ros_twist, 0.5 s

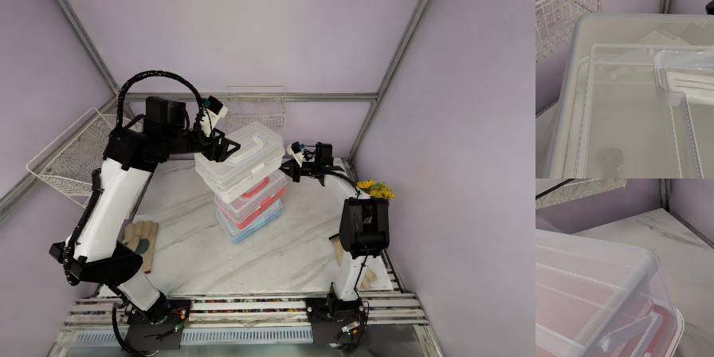R 464 -120 235, 23 96 -19, 96 -25 -15, 0. L 386 48 442, 61 -64 -47, -73 -69 0, 71. Camera -55 -61 801, 63 -1 -77, -1 -100 1

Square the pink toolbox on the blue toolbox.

right_twist: {linear: {x: 0.002, y: 0.000, z: 0.001}, angular: {x: 0.00, y: 0.00, z: 0.00}}
right_gripper: {position: 0.000}
left_twist: {linear: {x: 0.000, y: 0.000, z: 0.000}, angular: {x: 0.00, y: 0.00, z: 0.00}}
left_gripper: {position: 0.030}
